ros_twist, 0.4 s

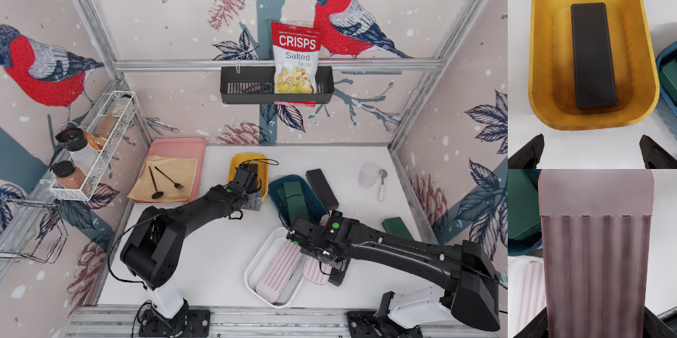R 178 -137 124, 33 -18 -93, -43 -90 2, 75. L 386 116 101, 58 -8 -81, -15 -99 -1, 92. Camera -120 63 881, 64 2 -77, 1 -100 -1

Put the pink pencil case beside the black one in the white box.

right_twist: {linear: {x: -0.037, y: 0.219, z: -0.043}, angular: {x: -0.09, y: -0.01, z: -0.18}}
right_gripper: {position: 0.068}
left_twist: {linear: {x: -0.053, y: 0.272, z: -0.055}, angular: {x: 0.00, y: -0.02, z: -0.29}}
left_gripper: {position: 0.092}
